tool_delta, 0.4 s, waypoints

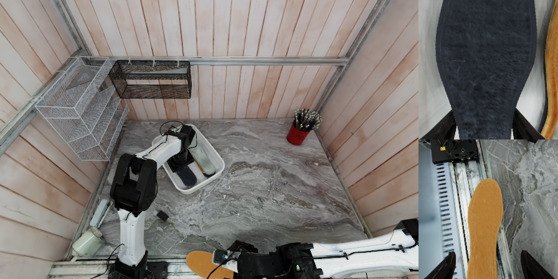R 64 704 66, -59 80 11, 19 0 98, 76. L -135 760 461, -12 98 16, 83 1 56, 62. Camera 801, 0 77 63, 100 0 0

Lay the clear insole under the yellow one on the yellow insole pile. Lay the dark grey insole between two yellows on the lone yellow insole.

R488492515499498500501 L500500500500500500460
